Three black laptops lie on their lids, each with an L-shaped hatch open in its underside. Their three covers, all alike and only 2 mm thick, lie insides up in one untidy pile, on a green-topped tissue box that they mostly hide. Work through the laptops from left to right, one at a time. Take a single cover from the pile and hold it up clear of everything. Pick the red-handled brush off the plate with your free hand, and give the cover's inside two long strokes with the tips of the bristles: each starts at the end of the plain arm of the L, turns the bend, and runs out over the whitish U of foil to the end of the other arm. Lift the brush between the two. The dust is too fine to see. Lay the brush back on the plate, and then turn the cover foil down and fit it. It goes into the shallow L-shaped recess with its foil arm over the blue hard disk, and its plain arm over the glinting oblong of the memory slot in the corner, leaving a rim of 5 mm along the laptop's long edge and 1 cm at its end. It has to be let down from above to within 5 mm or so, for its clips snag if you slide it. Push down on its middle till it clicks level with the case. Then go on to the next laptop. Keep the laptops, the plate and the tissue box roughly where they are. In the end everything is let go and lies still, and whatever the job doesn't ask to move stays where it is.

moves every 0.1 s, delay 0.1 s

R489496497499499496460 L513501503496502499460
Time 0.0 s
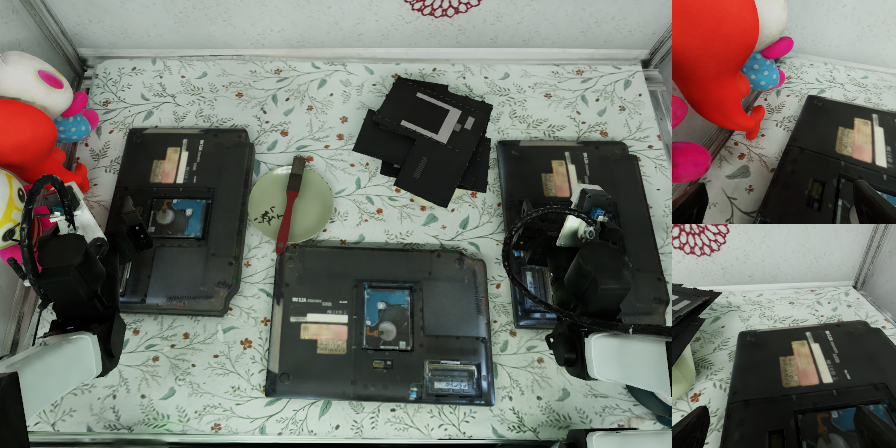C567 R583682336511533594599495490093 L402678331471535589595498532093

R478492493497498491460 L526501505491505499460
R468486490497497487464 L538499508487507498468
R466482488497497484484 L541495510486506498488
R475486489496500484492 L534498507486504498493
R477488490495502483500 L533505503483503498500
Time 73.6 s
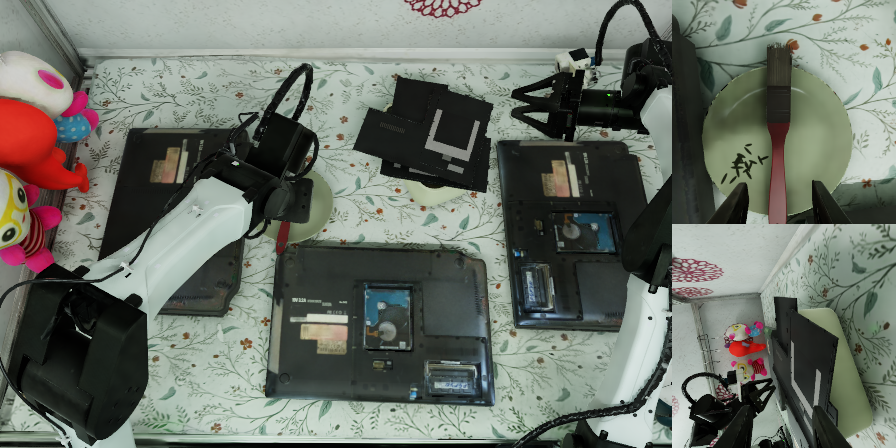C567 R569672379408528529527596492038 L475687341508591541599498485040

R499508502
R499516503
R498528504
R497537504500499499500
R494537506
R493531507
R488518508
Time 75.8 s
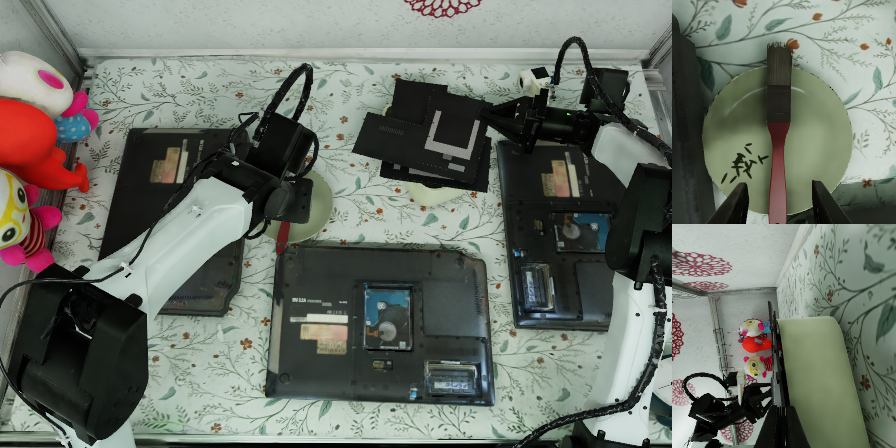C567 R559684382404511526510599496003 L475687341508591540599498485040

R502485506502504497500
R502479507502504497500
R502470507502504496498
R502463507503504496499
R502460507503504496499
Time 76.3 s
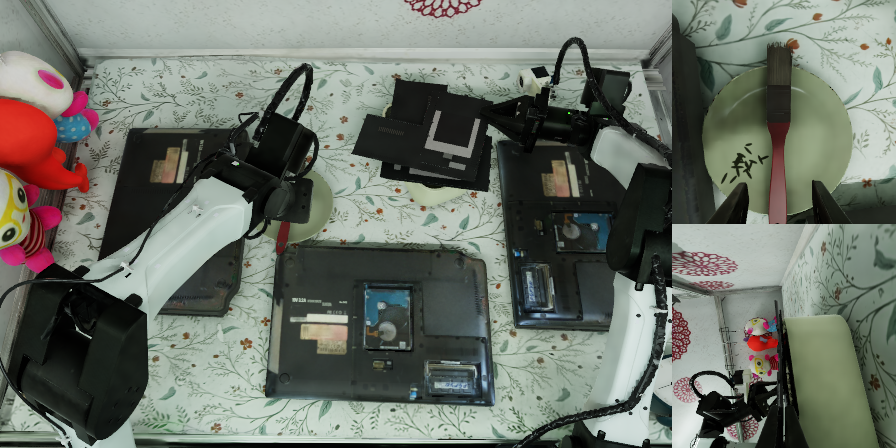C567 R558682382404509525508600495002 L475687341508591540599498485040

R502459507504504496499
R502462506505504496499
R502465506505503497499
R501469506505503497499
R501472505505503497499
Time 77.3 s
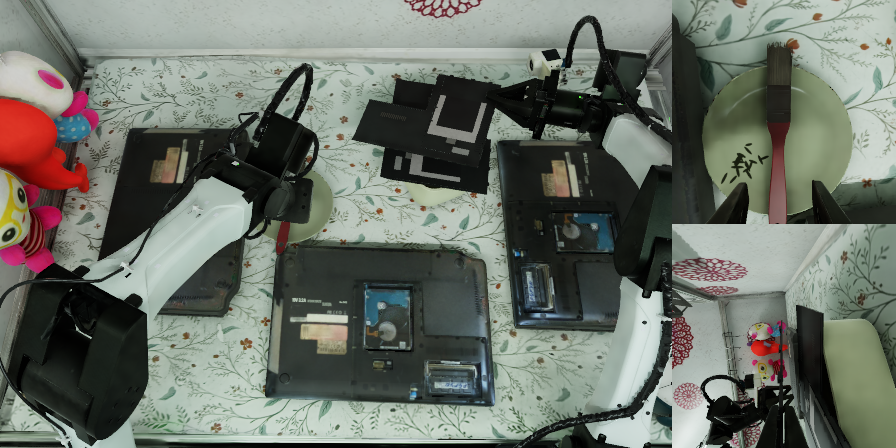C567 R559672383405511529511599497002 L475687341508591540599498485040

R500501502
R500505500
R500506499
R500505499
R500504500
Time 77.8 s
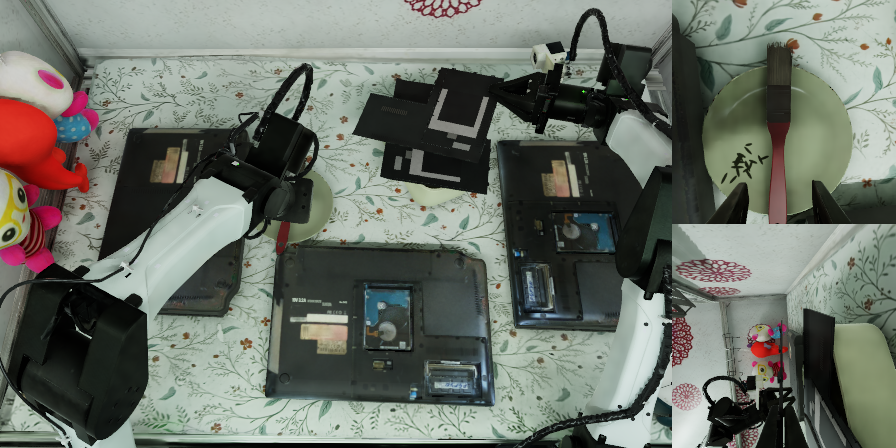C567 R559670384405512530512599498002 L475687341508591540599498485040

R500504500
R500503500
R500504500
R500504500
R500504500
R497499489503503498499 L500499498
R494494477507505496499 L500497497501501501500
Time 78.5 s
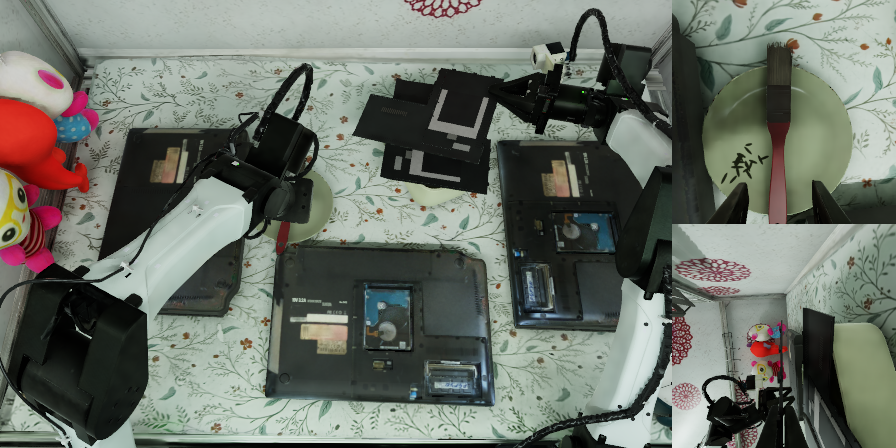C567 R559670384405512530512599499002 L475687341508591540599498485040

R492487465511508494499 L500497497
R492468466518510492499 L500497497
R494458475522509491499 L500497497
R492459475523510491499 L500497497
R490466473522510491499 L500497498
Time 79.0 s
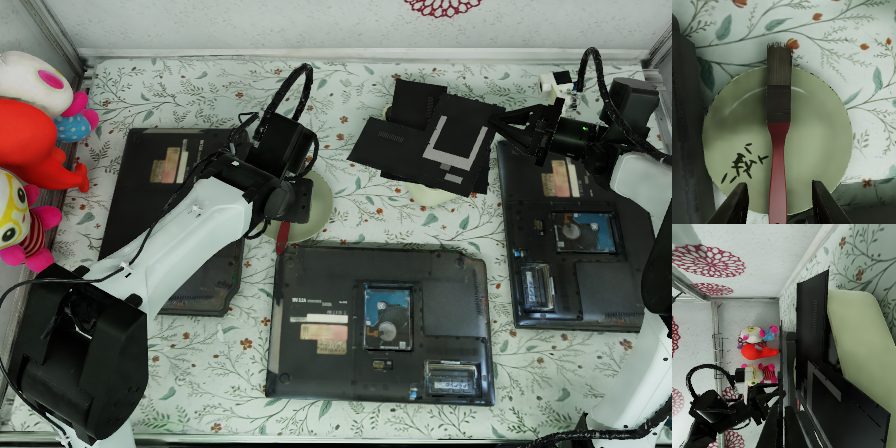C567 R558669369410516540519598504002 L475687341508591540599498485040

R489476471517509492499 L499497498
R489474471518510492499 L498498498
R490471470519511491499 L498498499
R491473470518510492499
R491471470519510492499
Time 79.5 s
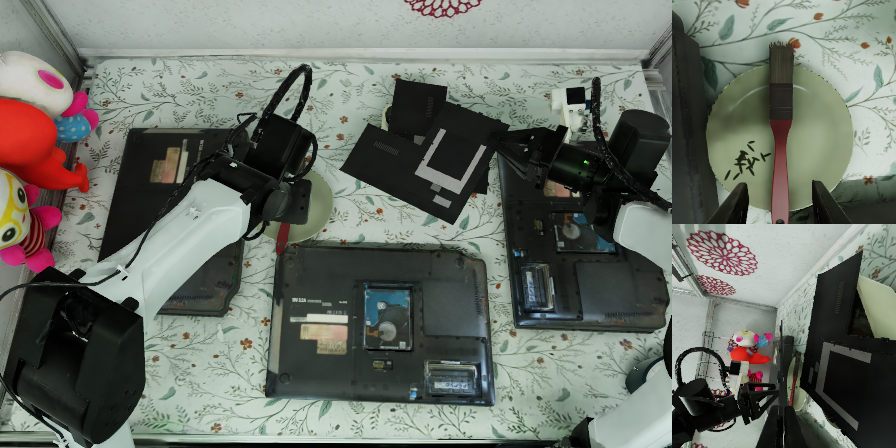C567 R554662355416517551530594517002 L475686340508591541599498485040

R491473469520511491499
R492477470518511491499
R492476469519511491499
R494474468520512491499
R495478470518512492499
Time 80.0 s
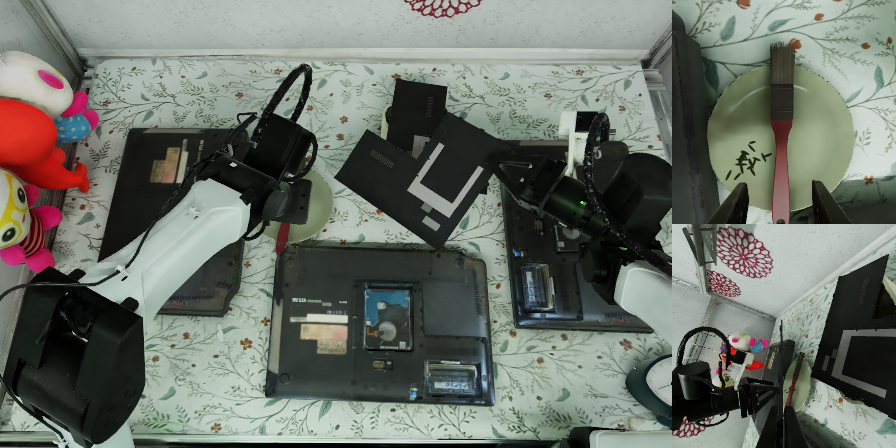C567 R550655341423515562542586530002 L474686340507591541599499485040

R494477468518512492499
R495477468518513492499
R496481470516512492499
R498483471515512493499
R500488474512513493499
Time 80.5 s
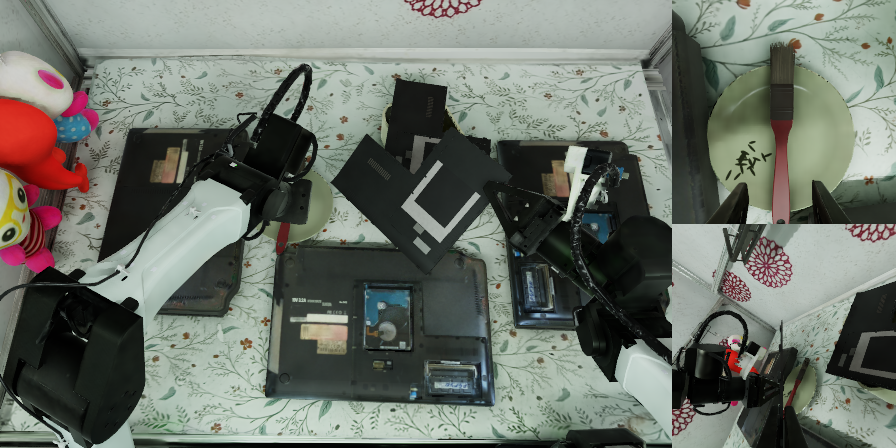C567 R545645326431508572553574542002 L474686340507591541599499485040

R500494476510512494499
R502496480508511495499
R505501490505510496499
R505503492503509497499
R504503493503508497499
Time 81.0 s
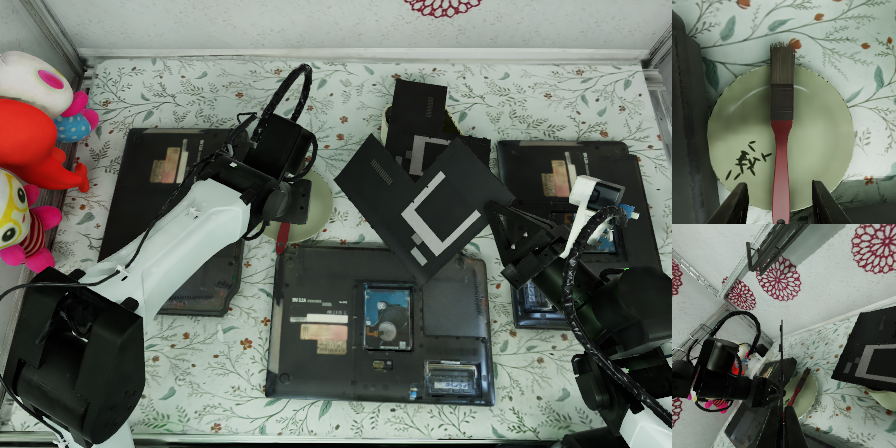C567 R543640317438503578561564547002 L474686340507591541599499485040

R503501490503507498499
R503500491504506498499
R503500492503506499499
R503502493503506499499
R502501492503506499499
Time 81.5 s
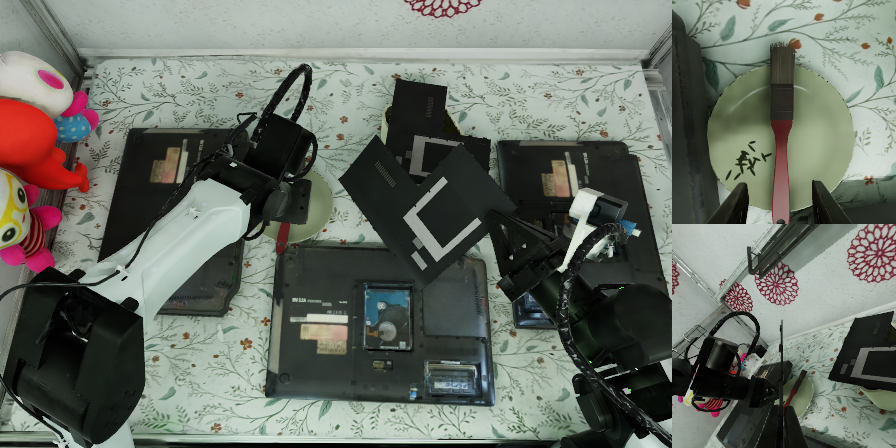C567 R543639314441502581565560546002 L474686340507591541599499485040

R503501493503505499499
R504501496502505499499
R505503499501504500499
R504504500501503500499
R503503499
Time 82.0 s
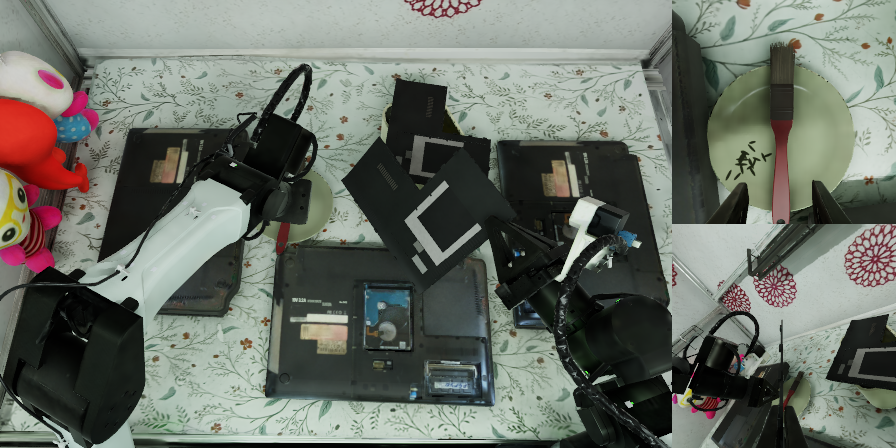C567 R543639312443502582568558545002 L474686340507591541599499485040

R503502499
R502500499502502501499
R501495499503501501499
R500494500503500502499
R500494500
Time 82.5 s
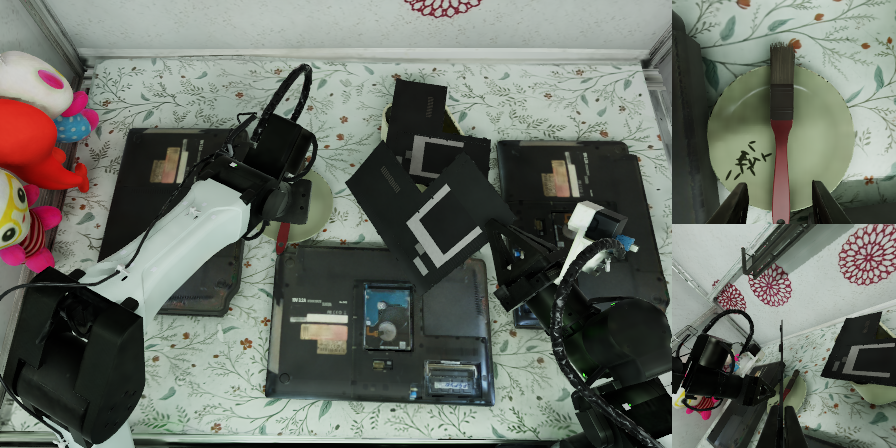C567 R543641312445502583569558544002 L474686340507591541599499485040

R500497500
hold
hold
hold
hold
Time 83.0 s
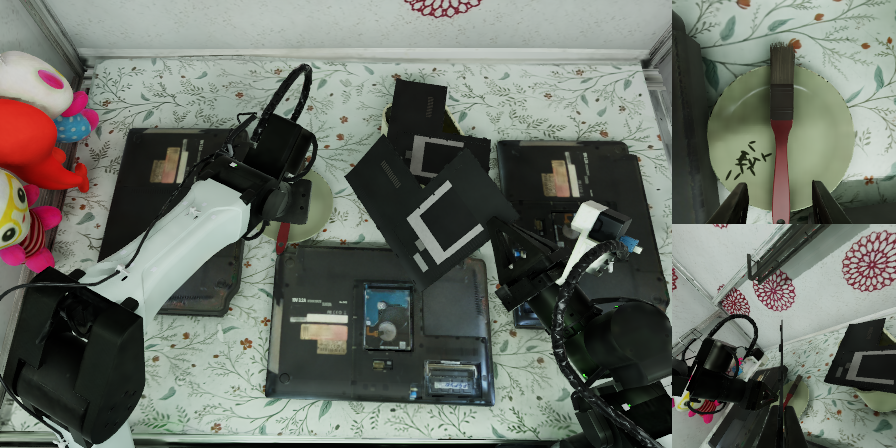C567 R543639312445500583568558545002 L474686340507591541599499485040

L502507505501500499500
L504513510502501499500
L504522512
L503532511
L501535507498501500494
L500534503498501501494
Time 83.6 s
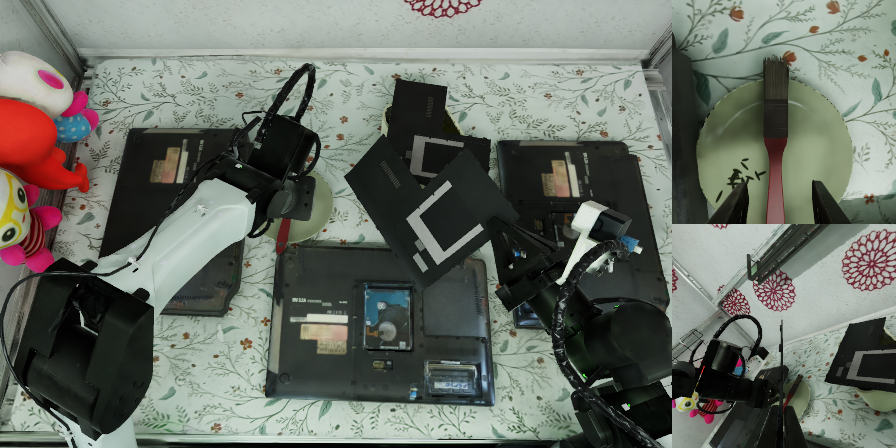C567 R543639312445500583568558545002 L476690344509589544599498484040

L498531499497500501493
L497528498497500501500
L496523497497500501490
L496519497497500501491
L496516496497500501495
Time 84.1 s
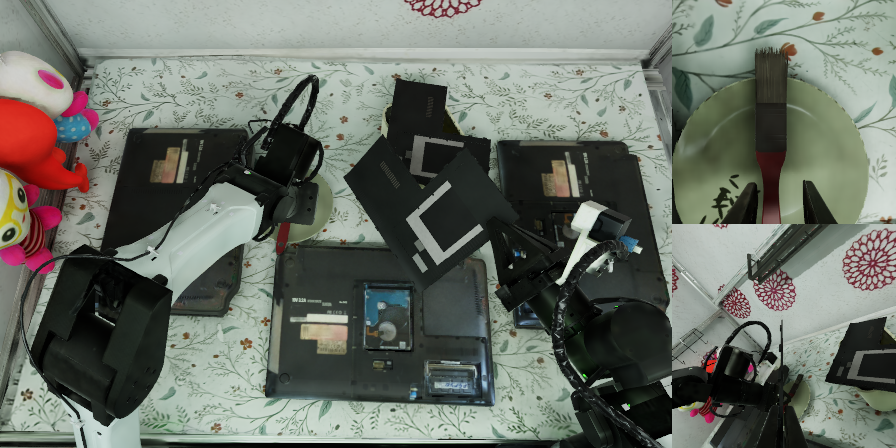C567 R543639311445500583568558545002 L477696345509590544599498484027

L496515496497500501500
L496515496497500501500
L495515495497500501500
L496514496497500501475
L497509497498500501475
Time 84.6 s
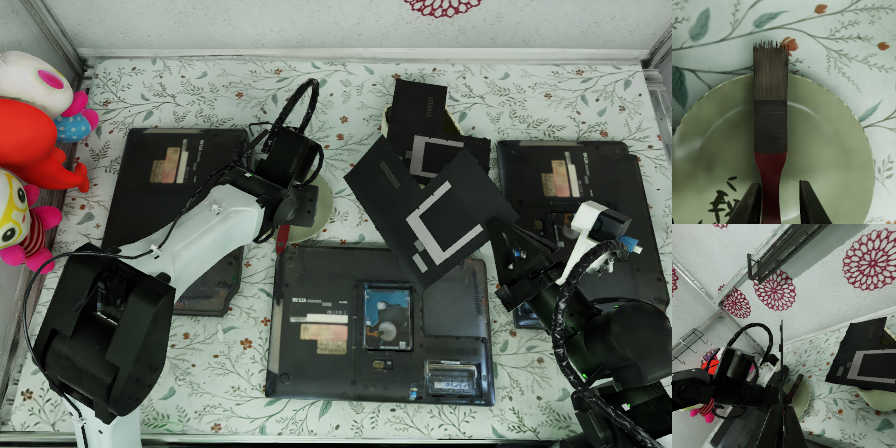C567 R543639311445500583568558545002 L476697344508590543599499484016

L499507497497500500492
L500507496
L500507496
L500507496
L500506496
L500506496
L500494496
L500483496
L502468495496501498500
L504453494496501496500
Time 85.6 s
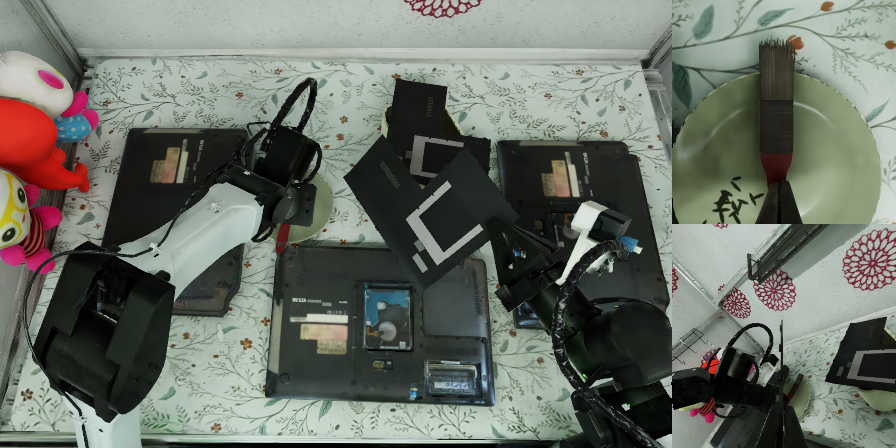C567 R543639311445500583568558545002 L476698344508591541599498484000

L511441495495502490500
L516434492493502485500
L519430485491502481500
L520429478489502478500
L520426472487502477500
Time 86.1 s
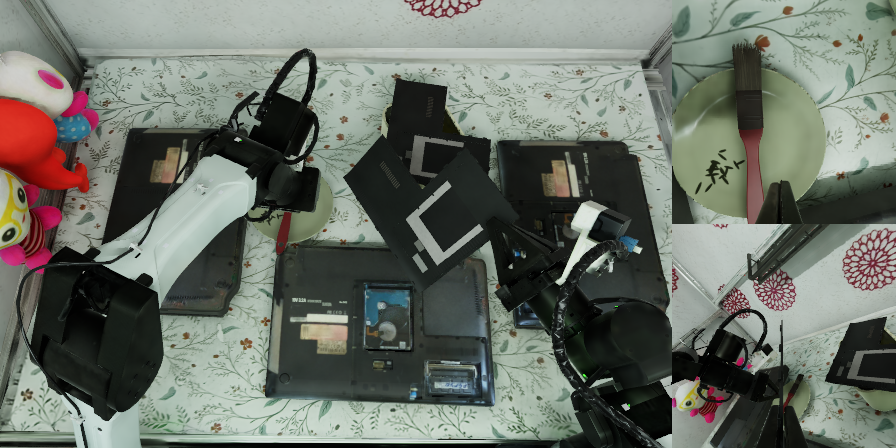C567 R543639311445500583568558545002 L481686341521594528597484481000

L520421469487501476500
L514433476492500482500
L512433472491500482500
L512430467490500480500
L513424465488500477500
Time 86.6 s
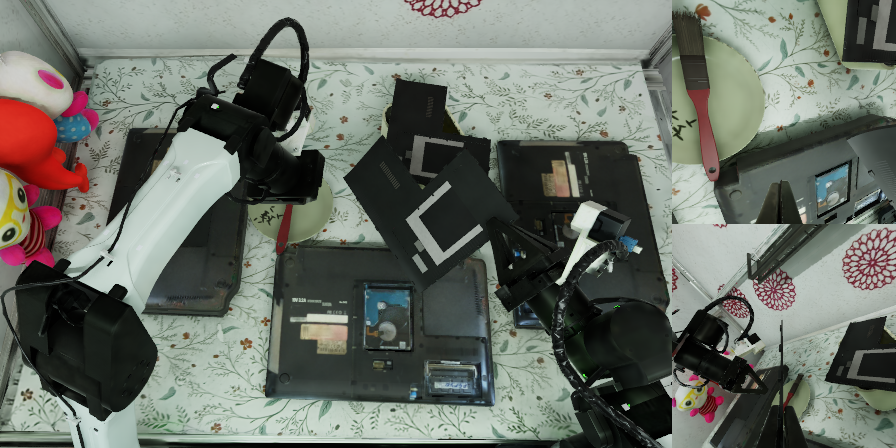C567 R543639311445500583568558545002 L487671334542590510590460485000

L513422462488500476500
L509436469492500481500
L507450470493500483500
L506461474495500485500
L506467477495500485500
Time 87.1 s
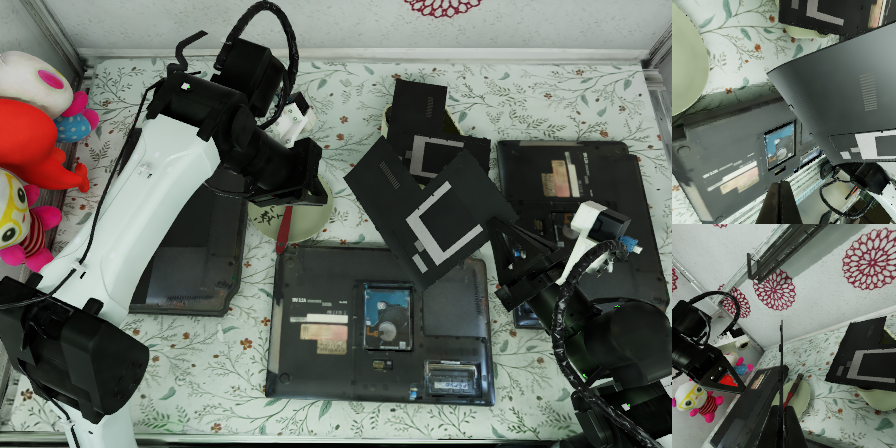C567 R543639311445500583568558545002 L492658325560580496580440493000

L505470479496499486500
L504470485500499489500
L503470488501499490500
L504469490503499489500
L503471488502499489500
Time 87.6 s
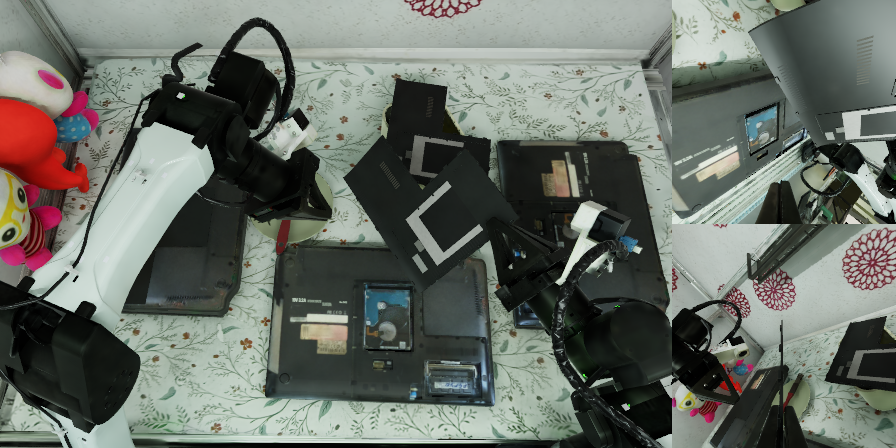C567 R543639311445500583568558545002 L493657319567573488574432499000

L503472487501499489500
L503471490502499490500
L503470494504499492500
L502471496505499494500
L501471496506499495500
